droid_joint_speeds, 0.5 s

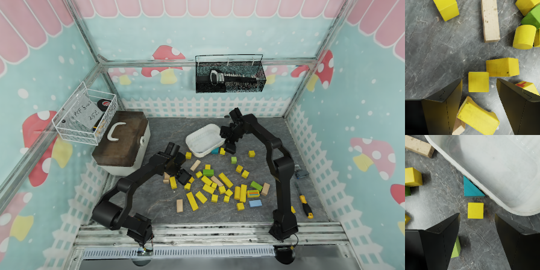R joints -29 126 110 -61 -18 -54, 437 -102 97, 11 36 -93, 97 -26 1, 43. L joints 32 85 50 -34 6 16, 283 162 64, 28 -24 -93, -66 -75 0, 41. Camera -124 53 887, 62 -2 -78, -2 -100 1

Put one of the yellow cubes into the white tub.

[0.00, 0.00, 0.00, 0.00, 0.00, 0.00, 0.50, 0.00, 0.12, -0.15, 0.27, 0.01, 0.00, 0.77]
